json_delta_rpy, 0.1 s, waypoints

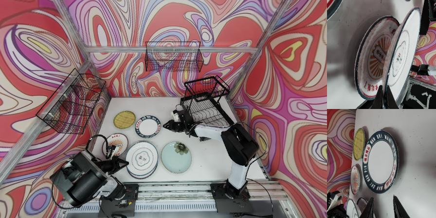R 369 46 85, 31 77 -55, 16 -62 -77, 31. L 131 282 67, 25 -78 -58, 17 -55 82, 5. Camera -51 62 794, 63 0 -77, -1 -100 0

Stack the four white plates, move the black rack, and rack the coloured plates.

{"right": {"position": {"x": 2.5, "y": -4.5, "z": -34.1}, "rotation": {"roll": 2.0, "pitch": 16.5, "yaw": -3.8}, "grip": 0.35}, "left": {"position": {"x": -1.1, "y": -1.7, "z": 1.4}, "rotation": {"roll": -0.8, "pitch": 0.6, "yaw": 0.2}, "grip": 0.00}}
